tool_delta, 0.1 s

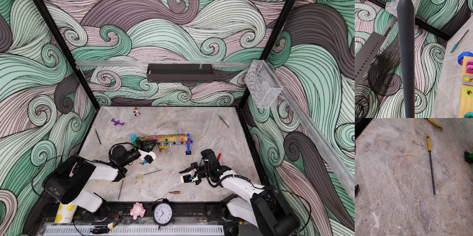R 30 802 294, -86 50 4, -24 -48 85, 26. L -110 691 429, 83 -7 55, 29 90 -32, 9. Camera 896, 1 76 65, 100 -1 0

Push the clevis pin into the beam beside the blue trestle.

R497473499507486524501 L501500497500500499491
